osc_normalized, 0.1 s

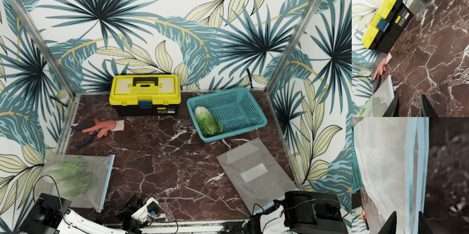R 93 -436 33, 72 20 -67, -61 -28 -74, 28. L 106 136 146, 91 -11 -40, -38 -60 -70, 27. Camera -97 2 996, 56 -2 -83, -3 -100 1

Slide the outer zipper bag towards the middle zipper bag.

[0.010, 0.006, -0.012, 0.000, 0.000, 0.000, 0.39, 0.000, 0.000, 0.000, 0.000, 0.000, 0.000, 0.41]
